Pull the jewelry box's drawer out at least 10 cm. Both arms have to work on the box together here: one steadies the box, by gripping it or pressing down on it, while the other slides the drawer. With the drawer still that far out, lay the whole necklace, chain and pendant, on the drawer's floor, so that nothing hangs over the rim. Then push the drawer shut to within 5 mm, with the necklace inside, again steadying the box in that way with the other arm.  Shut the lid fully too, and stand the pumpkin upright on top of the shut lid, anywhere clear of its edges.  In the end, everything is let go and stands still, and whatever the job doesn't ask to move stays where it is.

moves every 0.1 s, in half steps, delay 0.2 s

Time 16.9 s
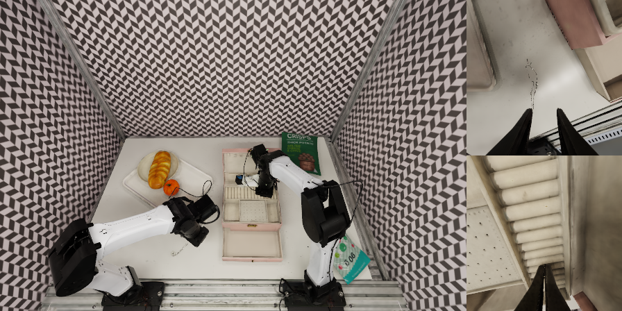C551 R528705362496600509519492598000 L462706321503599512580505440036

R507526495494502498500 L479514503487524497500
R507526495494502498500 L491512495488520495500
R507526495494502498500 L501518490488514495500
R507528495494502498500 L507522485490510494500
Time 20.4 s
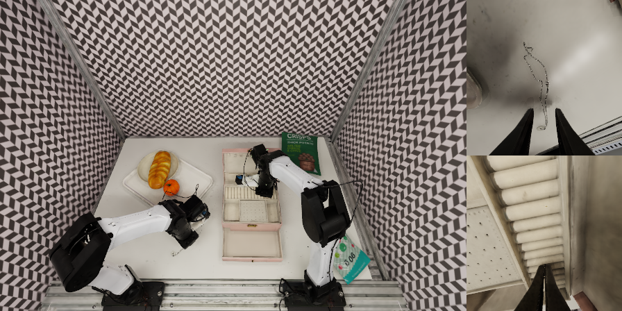C551 R528705362496600509519492598000 L453718320502600502569500428031

R507526495496502499500 L502512504
R507526495496502499500 L502516504
R508528494494502498500 L502516504
R507526495494502498500 L502516504
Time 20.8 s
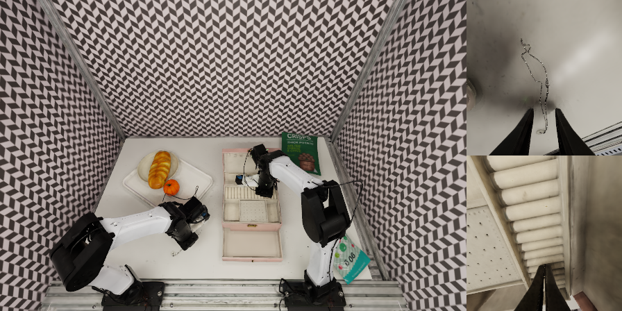C551 R528705362496600509519492598000 L453720320503600502569500428031

R507526495494502498500 L502516504
R507526495494502498500 L503516505
R507526495494502498500 L500500500500500500500
R507526495494502498500
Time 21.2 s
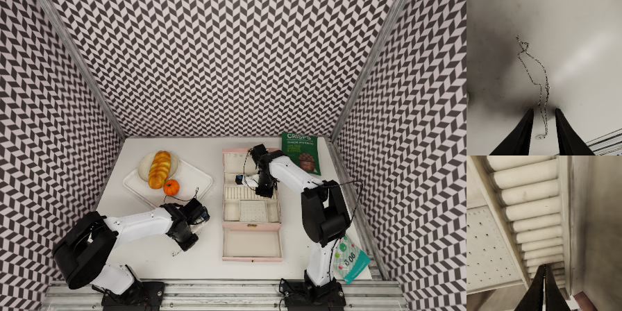C551 R528705362496600509519492598000 L453722319502600502569500428031

R507528495494502498500 L500498500
R507526495496502499500 L500496500
R507526495496502499500 L500494500
R507528495494502498500 L500492500
R507526495494502498500 L500490500
R507526495494502498500 L500492500
R507528495494502498500 L499496502
R507526495494502498500 L500502503
R507526495494502498500 L499500502500500500495
R507528495494502498500 L500500500500500500495
R507526495494502498500 L499500502500500500494
R507526495494502498500 L499500502500500500494
R507528495494502498500 L499500502500500500494
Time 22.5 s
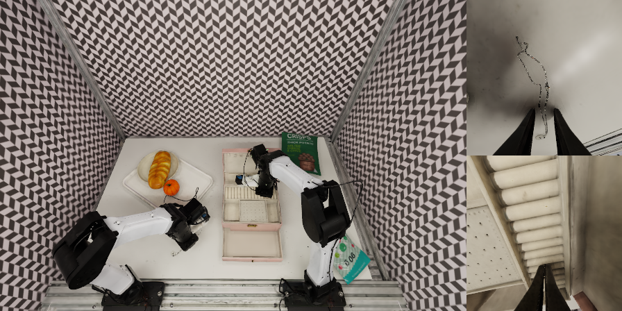C551 R528705362496600509519492598000 L453722319502600502569500428026

R507526495496502499500 L499500502500500500494
R507528495494502498500 L499500502500498500494
R507528495494502498500 L500500500500498500494
R507528495494502498500 L500500500500500500494
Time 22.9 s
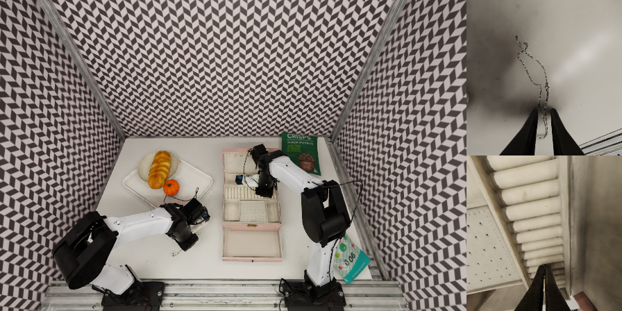C551 R528705362496600509519492598000 L453722319502600502569500428017

R507526495494502498500 L500500500500500500495
R507526495494502498500 L500500500500500500495
R507526495494502498500 L500500500500500500495
R507526495494502498500 L500500500500500500495
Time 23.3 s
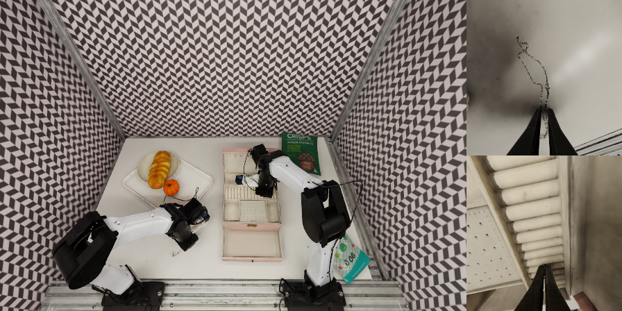C551 R528705362496600509519492598000 L452722319502600502569500428007

R507526495494502498500
R507526495496502499500
R507528495496502499500
R507528495494502498500 L500500500500500500507
R507528495494502498500
R507526495494502498500 L486478488495500506500
R507526495494502498500 L474456475489500509500
R507526495494502498500 L474432478491498508500
